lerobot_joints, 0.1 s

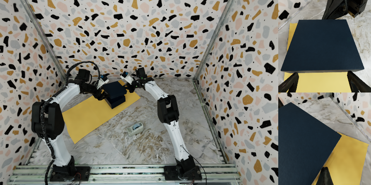R joints 22 146 131 -29 -41 -28, 544 43 114, 25 81 -53, 94 -33 -6, 0. L joints -7 109 88 -37 30 37, 460 166 152, 40 -56 -73, -80 -60 2, 85. Camera -145 -44 875, 64 -3 -77, -1 -100 2
{"right_j1.pos": 22.4, "right_j2.pos": 146.3, "right_j3.pos": 130.8, "right_j4.pos": -28.8, "right_j5.pos": -41.0, "right_j6.pos": -28.2, "right_grip.pos": 0, "left_j1.pos": -6.7, "left_j2.pos": 108.8, "left_j3.pos": 88.5, "left_j4.pos": -37.2, "left_j5.pos": 30.0, "left_j6.pos": 36.8, "left_grip.pos": 91}

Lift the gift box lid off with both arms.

{"right_j1.pos": 21.9, "right_j2.pos": 139.8, "right_j3.pos": 132.5, "right_j4.pos": -35.6, "right_j5.pos": -47.2, "right_j6.pos": -30.4, "right_grip.pos": 0, "left_j1.pos": -10.2, "left_j2.pos": 106.3, "left_j3.pos": 93.3, "left_j4.pos": -40.0, "left_j5.pos": 29.9, "left_j6.pos": 34.3, "left_grip.pos": 90}
